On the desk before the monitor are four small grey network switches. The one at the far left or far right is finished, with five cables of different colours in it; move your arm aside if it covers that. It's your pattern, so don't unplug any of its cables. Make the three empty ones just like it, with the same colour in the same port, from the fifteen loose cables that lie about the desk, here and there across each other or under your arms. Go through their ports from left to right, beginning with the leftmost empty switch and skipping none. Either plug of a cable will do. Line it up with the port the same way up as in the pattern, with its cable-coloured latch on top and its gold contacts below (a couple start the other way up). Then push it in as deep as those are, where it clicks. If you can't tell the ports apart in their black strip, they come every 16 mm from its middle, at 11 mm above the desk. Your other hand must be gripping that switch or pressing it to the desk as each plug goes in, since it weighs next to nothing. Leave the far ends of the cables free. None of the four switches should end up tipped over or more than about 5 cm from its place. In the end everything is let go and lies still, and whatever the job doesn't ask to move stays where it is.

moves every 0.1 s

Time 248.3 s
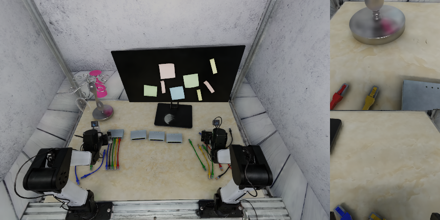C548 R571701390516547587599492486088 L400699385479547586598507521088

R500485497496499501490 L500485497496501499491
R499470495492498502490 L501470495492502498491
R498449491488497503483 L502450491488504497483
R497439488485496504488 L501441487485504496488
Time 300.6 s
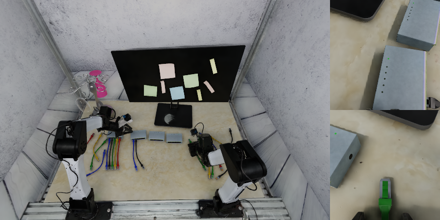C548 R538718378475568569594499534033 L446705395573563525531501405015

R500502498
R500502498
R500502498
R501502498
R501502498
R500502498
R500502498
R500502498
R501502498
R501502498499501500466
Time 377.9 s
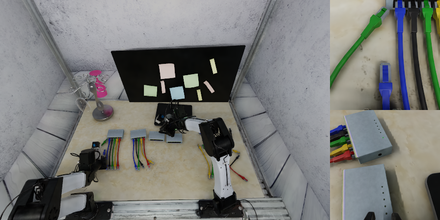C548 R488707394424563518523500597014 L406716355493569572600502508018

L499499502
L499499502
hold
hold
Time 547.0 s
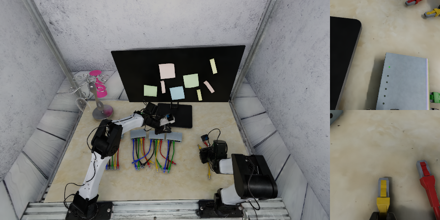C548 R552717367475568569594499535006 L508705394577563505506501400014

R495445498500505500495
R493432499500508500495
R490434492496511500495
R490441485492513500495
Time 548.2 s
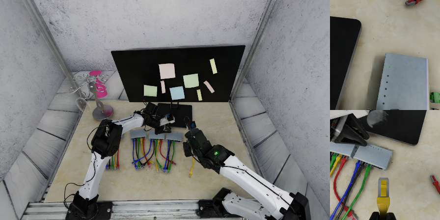C548 R528674356486570570598498521006 L508705394577563505506501400014

R479494486502517500495
R478495488503517501495
R478501492504517502495
R478506495505517502495
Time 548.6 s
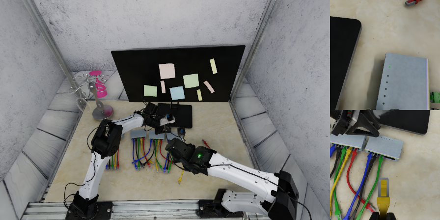C548 R516677348494572569599496513006 L508705394577563505506501400014

R483514502505516502495
R486519507506515503495
R492522515506514504495
R495527518506512504495
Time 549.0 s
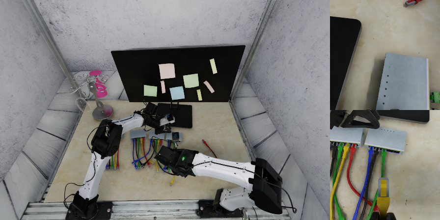C548 R512687348503572570600495502006 L508705394577563505506501400014

R500531521506511503495
R502532523506510503495
R503530526506510503495
R501529527506509503495
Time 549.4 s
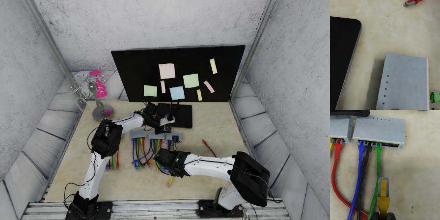C548 R513698352508572569600494495006 L508705394577563505506501400014

R501529528506508503495
R501528528506508503495
R501517522506506503495
R500511523506504502495
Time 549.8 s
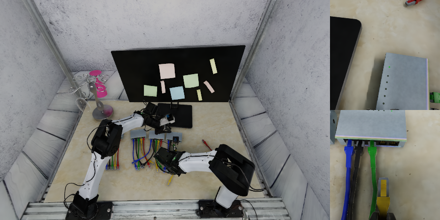C548 R513710358512571569599496487006 L508705394577563505506501400014

R501507523505502502495
R503509524504501501495
R503509520503500499495
R501507516
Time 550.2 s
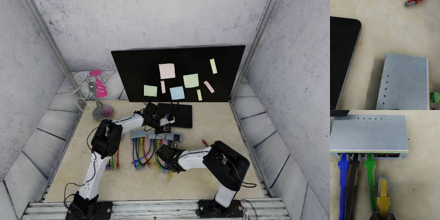C548 R514713364513570571599497485006 L508705394577563505506501400014

R500504514
R501502514
R501502513
R500502513
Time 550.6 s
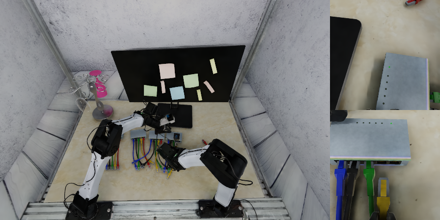C548 R515715367513569571599497485006 L508705394577563505506501400014

R500502513
R499500512
R498498510
R497497508
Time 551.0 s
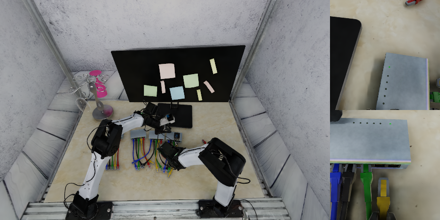C548 R516716369513569571599496486006 L508705394577563505506501400014

R497497508
R497497507
R497497506
R498497504
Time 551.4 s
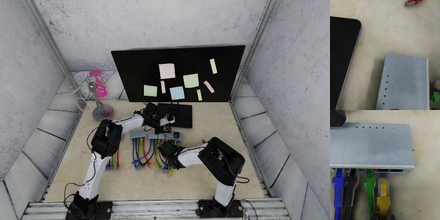C548 R515715370512569571599497486006 L508705394577563505506501400014

R499498502
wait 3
R500503501500500501495 L510503498
R501505501500499502495 L519505497
R501505501 L518505498
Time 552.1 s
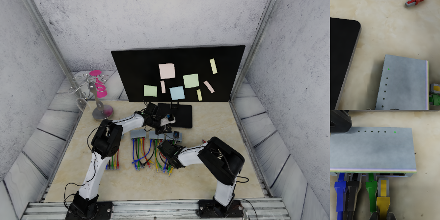C548 R514715371511568572599498486006 L509705394577563505506501400014

R501505499 L520510498
R502506496 L517517501
R502506495 L515522502
R502506495 L511523503
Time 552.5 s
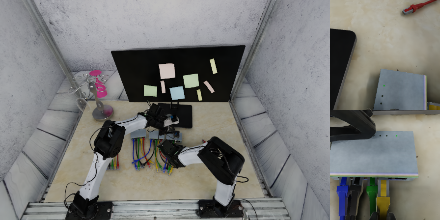C548 R514715372511568573599499486006 L514706393578563505505502400014

R503506496 L507522500
R503505497 L504519499
R502504499 L502519498
R502503501 L500523495
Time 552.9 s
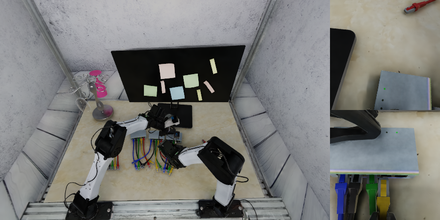C548 R514716372510568572599499487006 L515707393578562506506503400014

R502502502 L499523493
R502502501 L500519494
L502515496
L502513497
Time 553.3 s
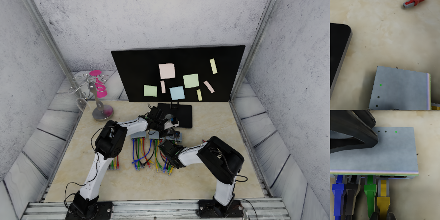C548 R515716372510569572599499487006 L514710392578562506506503400014

L501513496
L501513496
L501513496
L501513496
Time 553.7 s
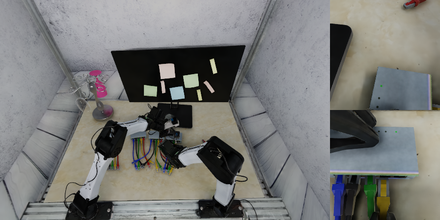C548 R515716372510569572599499487006 L514710392578562507506503400014

L500512496497500502500
R501500502 L500512496497500502500
R501500503 L499512496497500502500
R501499503 L499512496497500502500
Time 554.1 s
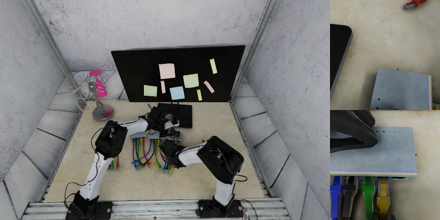C548 R515717372511569572599498487006 L515710392578562507507503400014

R499499503 L499512496
R498498502 L499511496
R498498502 L499511496
R498498502 L498511497
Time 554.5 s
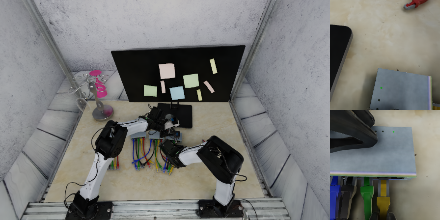C548 R516717372511569571599498487006 L515710392579561507506503400014

R498498502 L498511497498500502500
R498497502 L498511497498500502500
R498497502 L498511497498500502500
R498498502 L498511496498500503500
R499498501 L498511497498500503500
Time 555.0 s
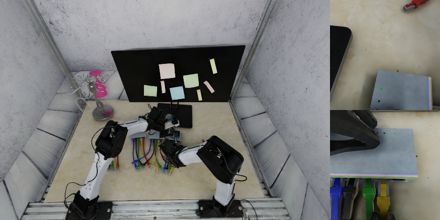C548 R515717373510569572599498487006 L515710392579561507506503400014

L498511497498500503500
L497511497498500503500
L498511497498500503500
R500500501 L498511497498500503500
R501500502 L498511497498500503500
R501499503 L497511497498500503500
R501499504 L498511497498500503500
R501499506 L498511497498500503500
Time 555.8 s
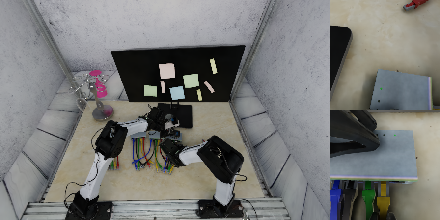C548 R515717373510569571599499487006 L515710392579561507506503400014

R501499507 L498511497498500503500
R501499508 L498511497498500503500
R501499508 L498511497498500503500
R500499507 L498511497498500503500
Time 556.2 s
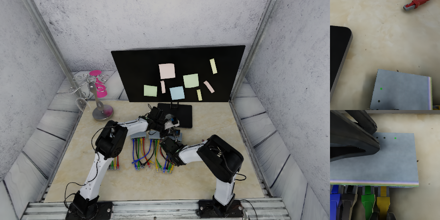C548 R516717375510570571599499488006 L515710392579561507506503400014

R500499505 L497511497498500503500
R500499504 L498511497498500503500
R500500503 L497511496498500503500
R500499503 L497511496498500503500
R500499502 L497511496498500503500
R500499502 L497511496498500503500
R500499502 L497511496498500503500
R500499502 L498511496498500503500
R500499502 L497511496498500503500
R500499502 L497511497498500503500
R500499502 L497511497498500503500
R500499502 L498511496498500503500
R500499501501501500514 L498510497498500503500
R500500499501501500510 L498508497498500503500
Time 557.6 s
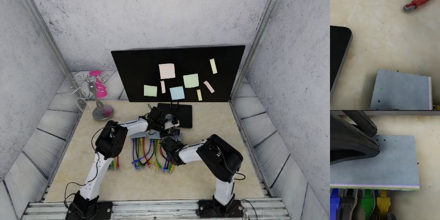C548 R516717375510570571599498488007 L515710392579561507506503400014

R502499498501501500511 L498506497498500503500
R505498495 L498503498498500503500
R505487493 L499483499498500503500
R505475491 L500463501498500503500
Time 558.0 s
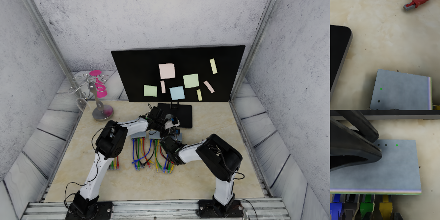C548 R515716377510568572599500487018 L515710392579562506506502400014

R513467491499495499500 L500464501
R520463492500491499500 L500467503
R531473491498486498505 L498471506503500497500
R537490486495483496505 L499472508504500496500
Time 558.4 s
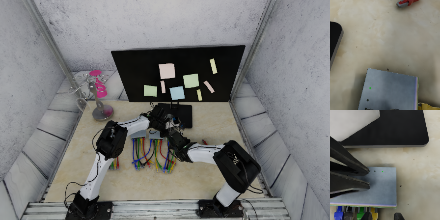C548 R520703378506565576599503489020 L515709389575567502506496400014

R537501484494480495508 L500470510506500495500
R532503486495477497505 L500470511506500495500
R528502488497476498508 L501470511506500495500
R525502489498475500505 L502470509506500495500
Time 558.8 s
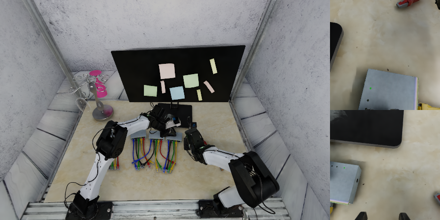C548 R538702378499567574600498502030 L515708390575566502506497400014

R522504489498474500507 L502473508505500495500
R521505488498473501500 L501478506504500496500
R518507488499472501500 L491488508503500497500
R516509487499472501500 L482499508
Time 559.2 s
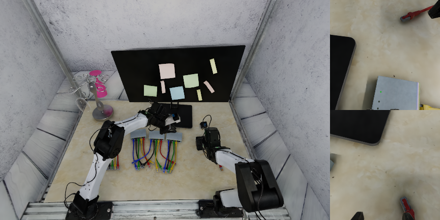C548 R552703378490568573599497516035 L514701392577563506506501400014

R502508486499476502500 L483505506
R497510486499477502500 L484514502
R495514486498478503500 L489519497498502501500
R500516486498480503500 L491521494497502501500
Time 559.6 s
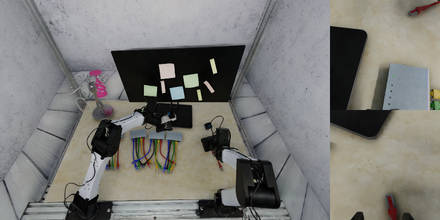C548 R558705378481568571595496530035 L510701396578563507507503400014

R498512488498484504500 L493519495497502501500
R492508489500485504500 L494518495497501501500
R490506491500486504500 L496517494497501501500
R491506492500488504500 L497518493496501501500
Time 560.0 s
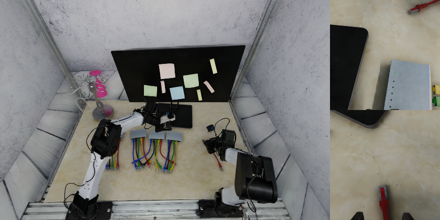C548 R561709377475569568592496538035 L508701396578562507506504400014

R493506492500489504500 L498517492496501501500
R492504494500490504500 L498516493496501501500
R492503494500490504500 L498515494497500501500
R492502495500490504500 L499511496
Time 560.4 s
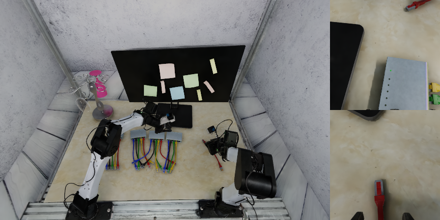C548 R563711376472569567590496543035 L508703395578563506506502400014

R491500494500491505500 L500509498
R488500494500493505500 L501505500
R486499493499494505500 L501504500
R486499493499494505500 L501504500
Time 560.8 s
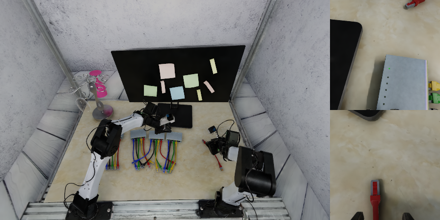C548 R564711377471568567589495545035 L508704395578563506506502400014

R486500492499495505500 L500504500
R486500492498495505500 L500504499
R488500492498496505500 L500504499
R491501493498497504500 L500504499
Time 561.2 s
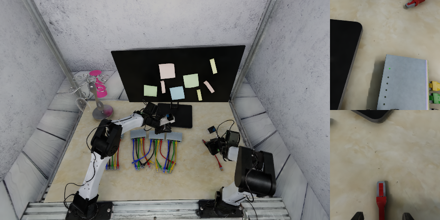C548 R562711376467568566588497547035 L508704395578563506506502400014

R494501494498498503500 L500503499
R496501496
R498500497
hold
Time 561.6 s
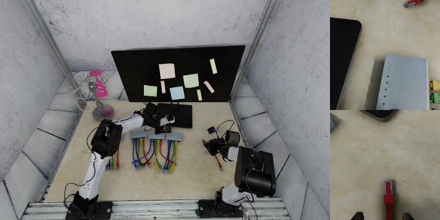C548 R561711375464568564587500548035 L508705394578563505506501400014

hold
hold
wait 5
R501507501500499499500
R502511502
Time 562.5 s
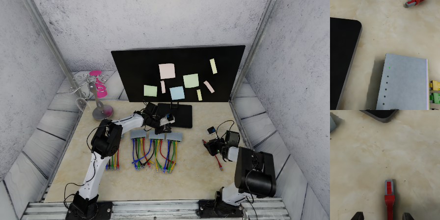C548 R560711375464568564587500549035 L508705394578563505506501400014

R503515504501498499500
R503515504
R503509505
R503506506
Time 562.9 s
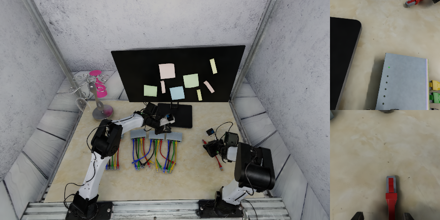C548 R560715375463569563586500550035 L508705394578563505506501400014

R503506507
R503509506
R503510505
R503507505
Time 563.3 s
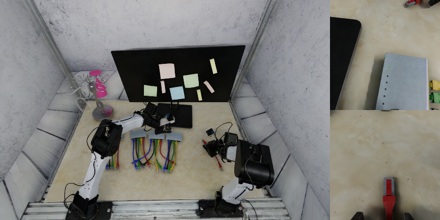C548 R560717376463568563586500551035 L508705394578563505506501400014

R502505504
R502503503
R502503502
R502503502
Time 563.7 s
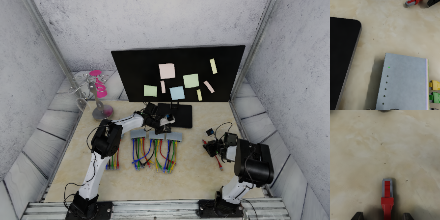C548 R560718376463568564586499551035 L508705394578563505506501400014

R502503501
R502503501
R502501501
hold
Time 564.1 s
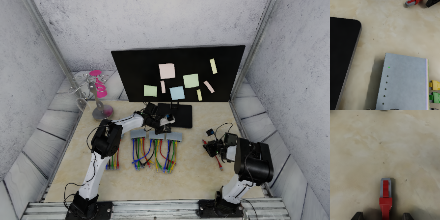C548 R561718377463567564586499551035 L508705394578563505506501400014

hold
hold
hold
R500500500499500500464
R500500500499500500464
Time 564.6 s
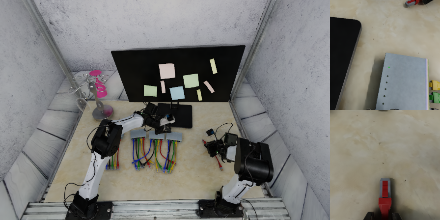C548 R561718377463567564586499551011 L508705394578563505506501400014

R500500500499500500485
R500500500499500500495
R500500500499500500495
R500500500499500500495
R499484499
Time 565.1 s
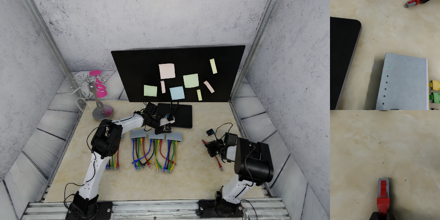C548 R561718377463568564586499551006 L508705394578563505506501400014

R497467498499502500495
R494445496500506500495
R493430496501510499495
R488429491499513500495
